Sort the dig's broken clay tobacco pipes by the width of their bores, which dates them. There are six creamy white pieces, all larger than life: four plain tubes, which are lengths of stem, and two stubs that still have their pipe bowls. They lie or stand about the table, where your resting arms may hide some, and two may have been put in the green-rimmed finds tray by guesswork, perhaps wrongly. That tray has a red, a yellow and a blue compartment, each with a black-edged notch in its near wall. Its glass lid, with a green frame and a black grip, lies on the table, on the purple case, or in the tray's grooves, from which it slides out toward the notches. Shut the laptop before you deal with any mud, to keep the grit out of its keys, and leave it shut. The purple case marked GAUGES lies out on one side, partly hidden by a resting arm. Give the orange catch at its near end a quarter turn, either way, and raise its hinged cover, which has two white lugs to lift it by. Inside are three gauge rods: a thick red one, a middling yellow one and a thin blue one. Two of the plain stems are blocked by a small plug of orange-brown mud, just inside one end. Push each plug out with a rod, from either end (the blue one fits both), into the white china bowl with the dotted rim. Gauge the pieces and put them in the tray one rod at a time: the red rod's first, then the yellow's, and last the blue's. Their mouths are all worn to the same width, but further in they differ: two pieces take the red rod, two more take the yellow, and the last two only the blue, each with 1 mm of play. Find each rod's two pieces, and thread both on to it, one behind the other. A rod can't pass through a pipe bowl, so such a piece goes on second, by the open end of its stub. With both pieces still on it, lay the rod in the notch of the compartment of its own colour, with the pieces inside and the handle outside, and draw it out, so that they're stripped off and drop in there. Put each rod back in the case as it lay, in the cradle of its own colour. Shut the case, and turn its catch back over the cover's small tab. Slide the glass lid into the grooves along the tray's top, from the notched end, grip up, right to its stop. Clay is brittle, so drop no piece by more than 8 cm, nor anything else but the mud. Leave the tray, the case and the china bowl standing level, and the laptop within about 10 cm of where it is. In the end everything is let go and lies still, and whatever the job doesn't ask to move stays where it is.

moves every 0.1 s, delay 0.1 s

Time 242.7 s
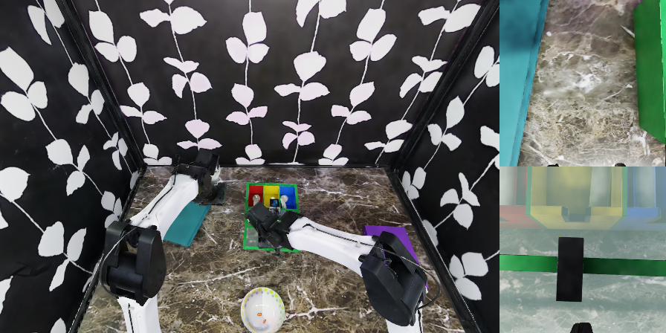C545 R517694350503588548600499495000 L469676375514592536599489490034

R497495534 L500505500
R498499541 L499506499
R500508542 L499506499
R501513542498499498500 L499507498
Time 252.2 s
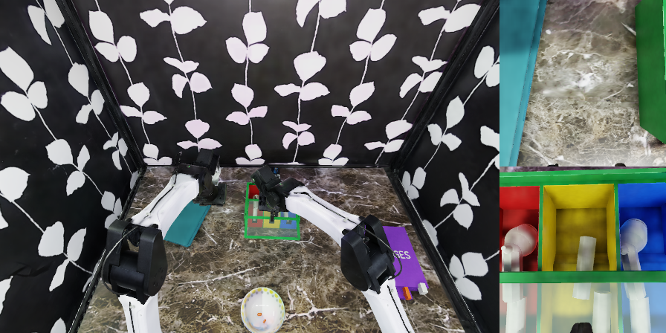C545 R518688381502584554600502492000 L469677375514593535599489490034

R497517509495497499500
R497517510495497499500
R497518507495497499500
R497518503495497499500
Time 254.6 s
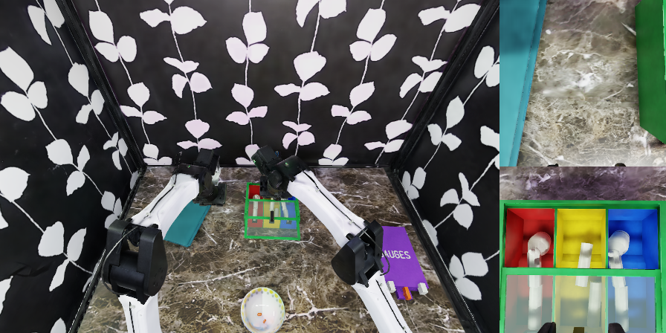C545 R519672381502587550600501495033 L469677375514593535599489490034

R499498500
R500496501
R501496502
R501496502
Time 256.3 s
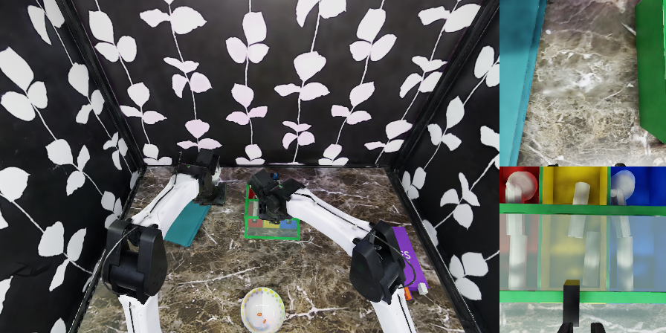C545 R518683365505588547600497495011 L469677375514593535599489490034

R494511486505501505500
R496512497504501504500
R497511501504501503500
R497509503503500503500
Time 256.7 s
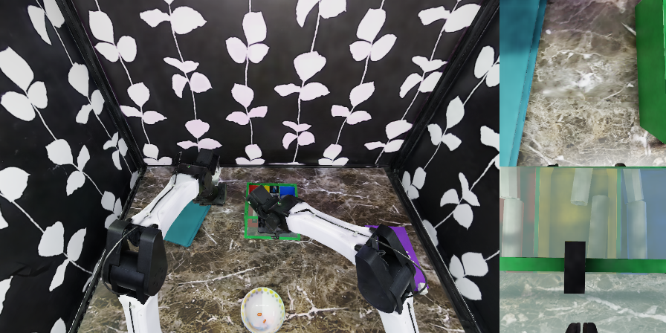C545 R518690359504588548600499495005 L469677375514593535599489490034

R498513502502500502500
R500511500
R500507500
R500505502
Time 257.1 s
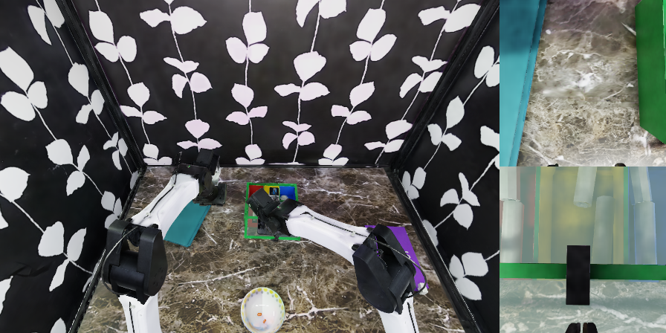C545 R517692360502587550600501495005 L469677375514593535599489490034

R501505505
R501505507
R501505509
R500505511
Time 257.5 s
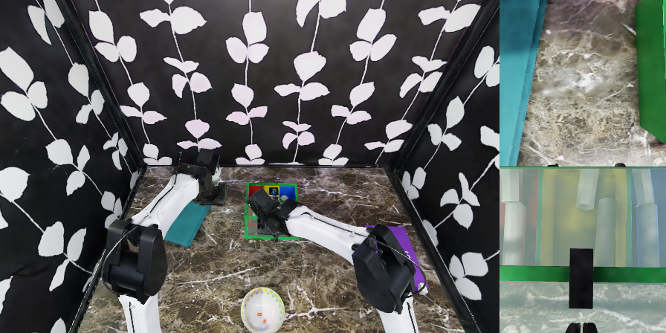C545 R516692361502586550600501495005 L469677375514593535599489490034

R501504512
R501503512
R500503511
R500503511
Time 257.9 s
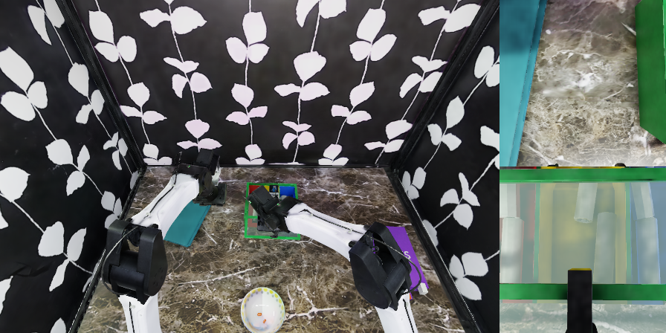C545 R517693364502586551600501494005 L469677375514593535599489490034

R500503511
R501504510
R501504510
R501504509
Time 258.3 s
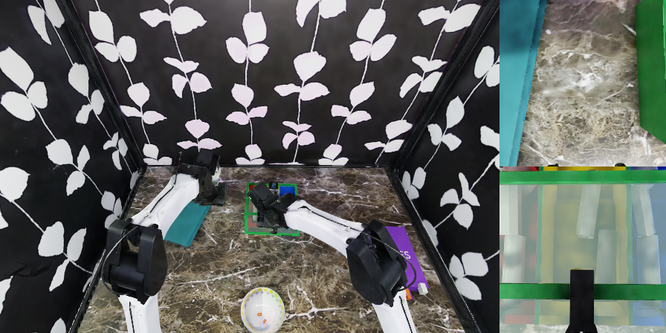C545 R517692368502586552600501494005 L469677375514593535599489490034

R501504510
R501505510
R501505509
R501505509498498500500
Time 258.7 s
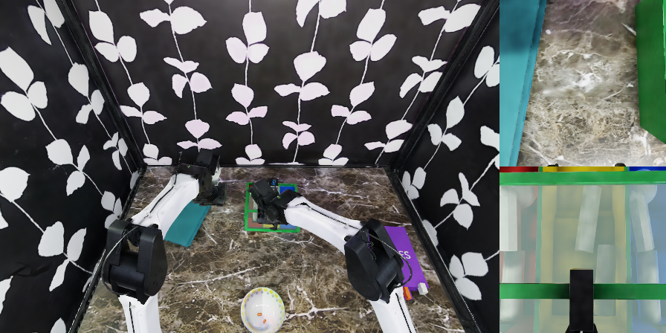C545 R517692371502586552600501494005 L469677375514593535599489490034

R500505509498498500500
R500505509498498500500
R500505510498498500500
R501505510497498500500
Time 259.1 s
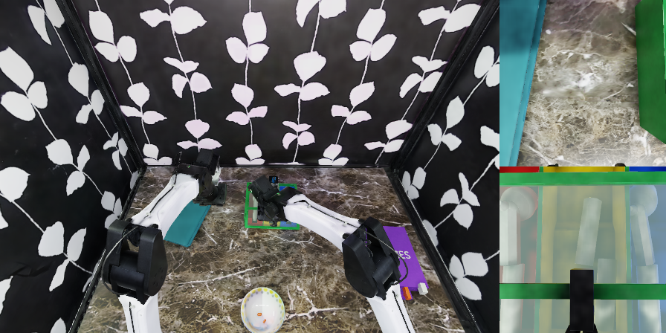C545 R517692374502585552600501494005 L469677375514593535599489490034

R501505510497498500500
R501505510497498500500
R501506509497498500500
R501506508
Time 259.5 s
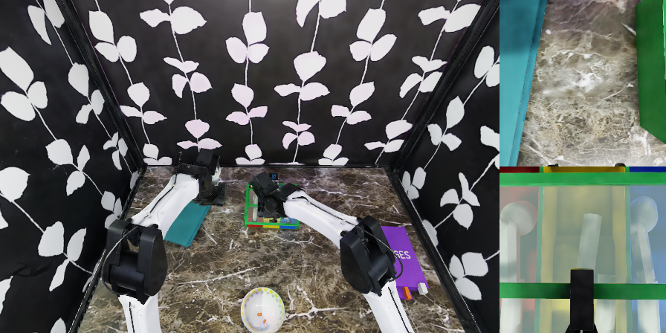C545 R517692377502585552600501494005 L469677375514593535599489490034

R501506508
R501506509
R501506509
R501506509
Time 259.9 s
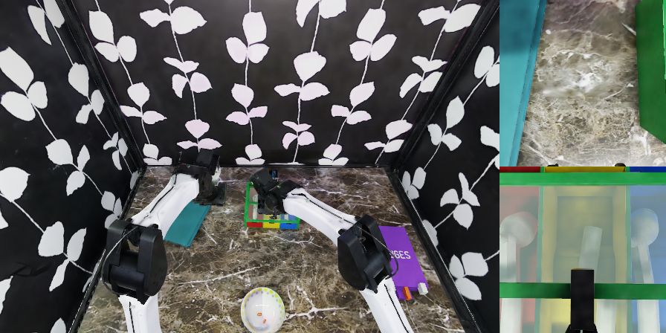C545 R517692380502586552600501494005 L469677375514593535599489490034

R501506509
R500505509498499500500
R501505510
R501505509
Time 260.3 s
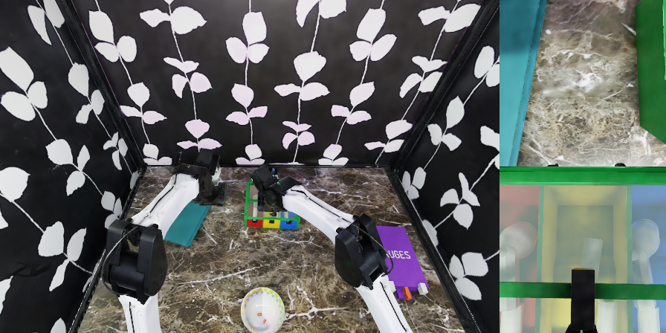C545 R517692382503586551600500494005 L469677375514593535599489490034

R501505508
R501504508
R502504508
R502503508
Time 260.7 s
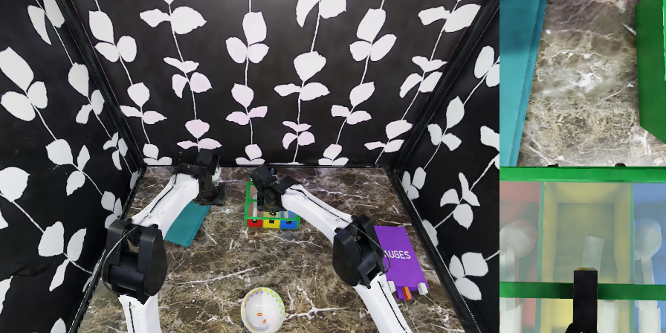C545 R517692382503587550600499495005 L469677375514593535599489490034

R502504508
R501501503501500502500
R500498497502501502500
R500496491
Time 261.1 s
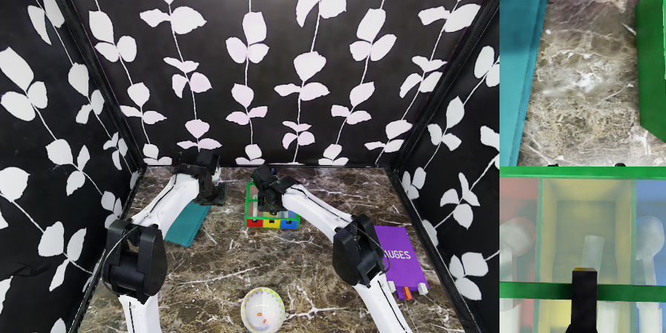C545 R517694382502587549600500496005 L469677375514593535599489490034

R500492485
R501492486
R501492486
R502492488
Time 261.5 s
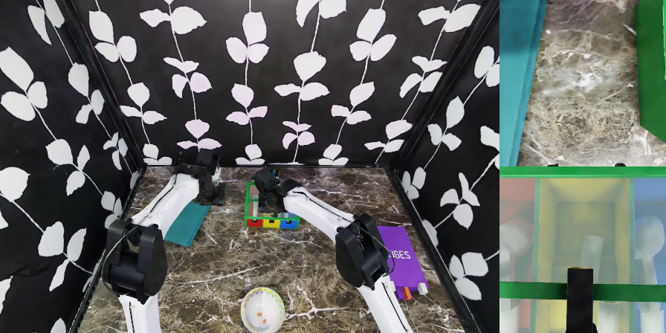C545 R518694382501586551600502495005 L469677375514593535599489490034

R502492488
R501492487
R502492488
R501492489
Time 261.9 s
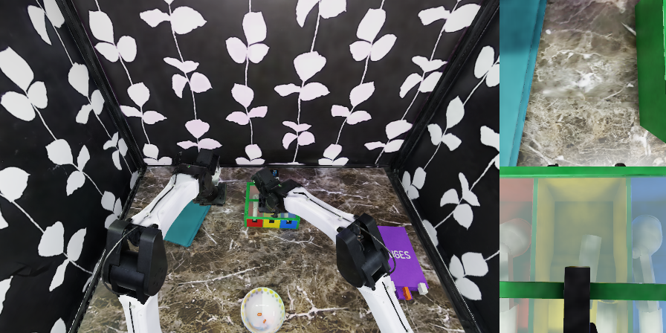C545 R518694382501586551600502494005 L469677375514593535599489490034

R499492491
R498493495
R499495498
R500498500
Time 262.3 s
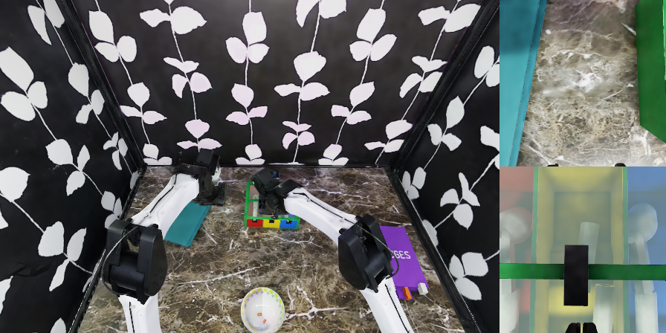C545 R518692379502586550600501494005 L469677375514593535599489490034

hold
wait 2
R502491499498499499508
R504482497497499498508
R504464498498499498518
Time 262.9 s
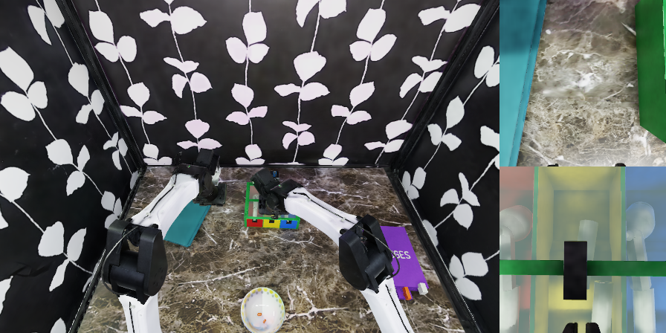C545 R518691378503587549600500494010 L469677375514593535599489490034

R502451500499500499513
R501452502500500500515
R501462503500500500509
R503493500496500497505
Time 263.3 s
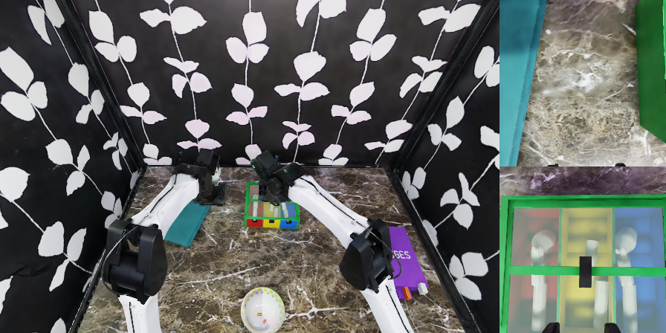C545 R517671380499584554600505494031 L469677375514593535599489490034

R503517498493499495500
R504530498492499494500
R502530499493499495500
R500524501495500497500
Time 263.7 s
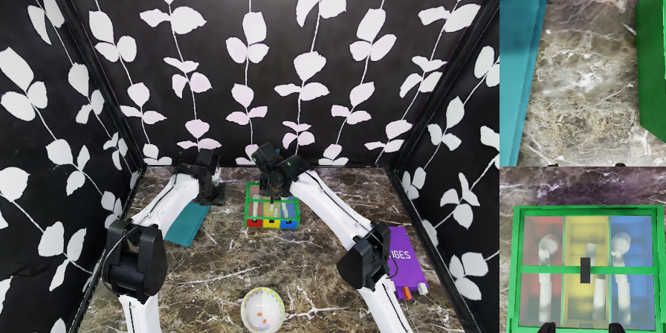C545 R518666379500585553600504494034 L469677375514593535599489490034

R499522502496500498500
R499519502497500498500
R499511502
R499503501
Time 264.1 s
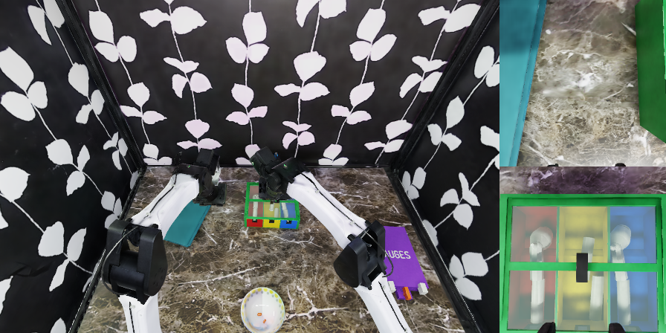C545 R518672379502586550600501494034 L469677375514593535599489490034

hold
hold
hold
R499499501
R499498501
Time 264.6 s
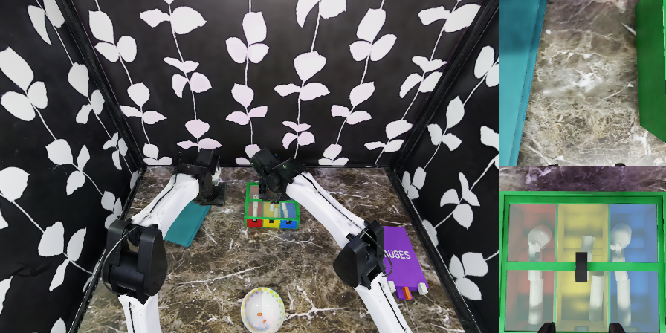C545 R518673379502587550600500494034 L469677375514593535599489490034

R499498501
R499498500
R499498500
hold
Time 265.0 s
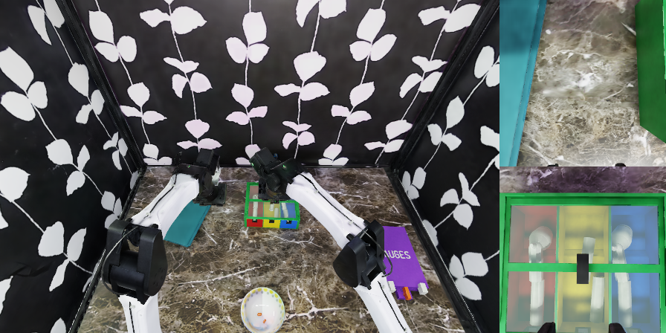C545 R518672380502586550600501494034 L469677375514593535599489490034

hold
hold
hold
hold
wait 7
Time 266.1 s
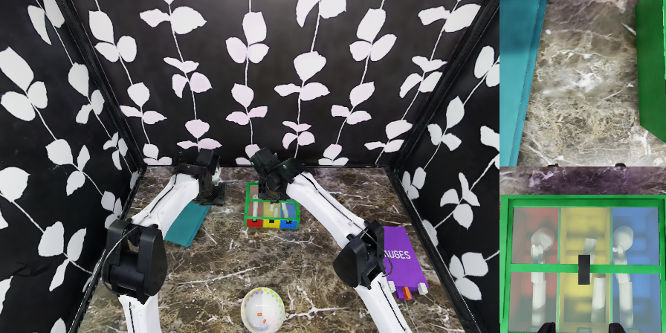C545 R518672380502586551600501494034 L469677375514593535599489490034

done
